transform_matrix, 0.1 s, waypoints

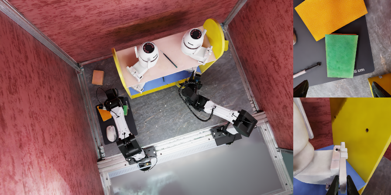R 408 -162 217, 86 -49 -17, -49 -87 2, 10. L 348 362 98, 1 8 -100, 95 -32 -1, 91. Camera 186 209 1328, 14 -4 -99, -29 -96 0
right matrix: 0.161 -0.492 0.856 0.408 -0.067 -0.870 -0.488 -0.162 0.985 0.022 -0.173 0.217; gripper: 0.010
left matrix: 0.320 0.947 0.013 0.348 0.944 -0.320 0.079 0.362 0.079 -0.013 -0.997 0.098; gripper: 0.091

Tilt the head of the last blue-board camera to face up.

right matrix: 0.172 -0.485 0.857 0.408 -0.069 -0.874 -0.481 -0.162 0.983 0.024 -0.183 0.201; gripper: 0.000
left matrix: 0.325 0.946 0.002 0.355 0.943 -0.324 0.079 0.364 0.075 -0.024 -0.997 0.064
